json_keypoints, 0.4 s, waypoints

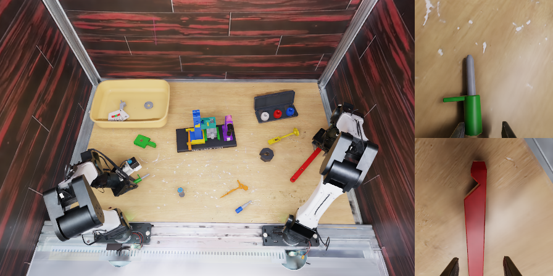R 329 -466 50, -1 0 -100, -69 -73 1, 40. L 188 298 25, 19 -51 -84, -81 -56 15, 34. Camera -137 -15 981, 49 2 -87, 2 -100 -1
{"right": {"points": [330.9, -465.8, 169.5, 350.0, -444.0, 49.2, 308.7, -487.6, 49.8]}, "left": {"points": [164.6, 359.0, 125.0, 166.1, 282.6, 28.7, 209.7, 312.6, 20.5]}}

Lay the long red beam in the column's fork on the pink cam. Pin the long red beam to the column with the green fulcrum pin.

{"right": {"points": [337.8, -465.3, 143.5, 358.1, -444.1, 23.4, 316.6, -487.3, 23.6]}, "left": {"points": [171.9, 358.8, 121.5, 175.9, 282.9, 24.7, 219.8, 313.8, 17.5]}}
